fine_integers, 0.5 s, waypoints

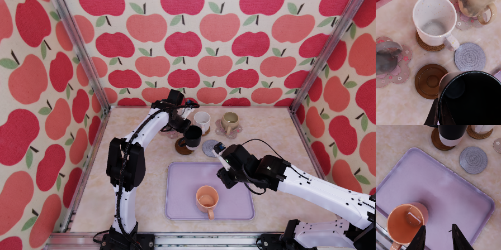R 214 -56 189, 44 32 -84, 58 -81 -1, 34. L 453 89 163, 33 -37 -87, -59 -80 11, 5. Camera -128 77 882, 64 0 -77, 0 -100 0
21367,-5643,18927,-27143,-8645,-7947,3444,45313,8884,16320,26799,-8433,6424,504

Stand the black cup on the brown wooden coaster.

15886,-6603,17975,-27809,-8454,-7339,3504,45070,9191,15595,26999,-8364,6195,0
